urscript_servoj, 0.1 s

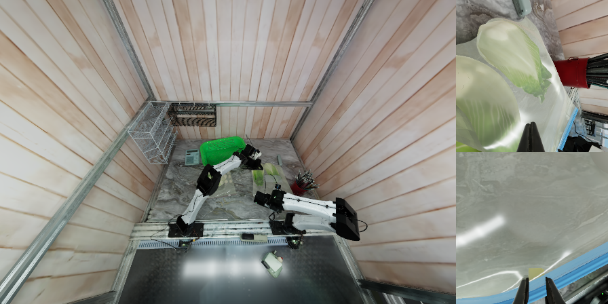R joints 61 65 36 -67 27 87, 128 -229 59, 33 -30 -89, -45 -88 13, 17. L joints -44 136 116 -30 40 -35, 350 -189 114, -9 -81 -58, -37 -52 77, 0. Camera -128 64 886, 63 -2 -77, -2 -100 0
servoj([1.0609, 1.1427, 0.6264, -1.1642, 0.4658, 1.5241]) # right
rq_move(209) # right
servoj([-0.7710, 2.3747, 2.0302, -0.5186, 0.6945, -0.6102]) # left
rq_move(255) # left

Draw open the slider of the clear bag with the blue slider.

servoj([1.0798, 1.2902, 0.7245, -1.1151, 0.4723, 1.4973]) # right
rq_move(220) # right
servoj([-0.7453, 2.3837, 2.0192, -0.5442, 0.6116, -0.6097]) # left
